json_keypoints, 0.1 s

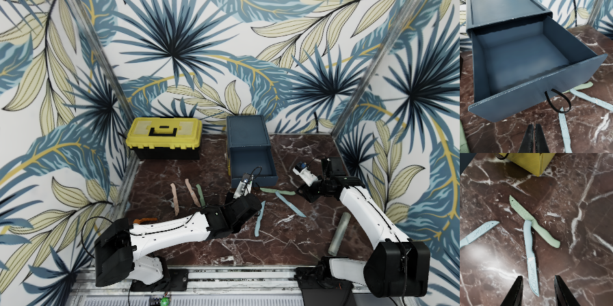R 300 -251 139, 40 31 -86, 59 -80 -1, 31. L 257 -12 211, 82 -30 -49, -35 -94 -1, 4. Camera -105 59 902, 62 -2 -78, -1 -100 1
{"right": {"points": [252.2, -288.7, 242.5, 284.9, -230.7, 139.4, 315.5, -272.0, 138.7]}, "left": {"points": [158.5, 24.6, 269.3, 252.6, -22.7, 210.6, 260.9, -0.6, 211.0]}}

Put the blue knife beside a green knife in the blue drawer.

{"right": {"points": [226.6, -308.7, 198.3, 245.1, -247.3, 92.2, 288.4, -291.8, 92.2]}, "left": {"points": [158.5, 24.6, 269.3, 252.6, -22.8, 210.7, 261.0, -0.5, 211.0]}}
